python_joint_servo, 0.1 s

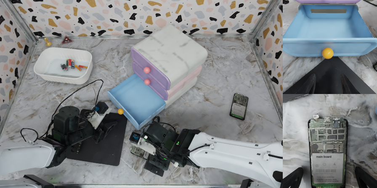R joints 59 92 42 -23 -3 -9, 149 -39 14, 11 28 -95, 93 -36 0, 88. L joints -22 83 12 36 22 15, 264 130 45, 57 -63 -53, -74 -67 0, 44. Camera 7 -5 697, 50 3 -87, 3 -100 -2
right.servo_j([1.027, 1.604, 0.738, -0.401, -0.055, -0.158])
right.gripper.move(0.088)
left.servo_j([-0.378, 1.451, 0.204, 0.626, 0.388, 0.257])
left.gripper.move(0.044)

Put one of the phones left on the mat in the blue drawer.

right.servo_j([1.029, 1.596, 0.725, -0.357, -0.059, -0.153])
right.gripper.move(0.089)
left.gripper.move(0.043)
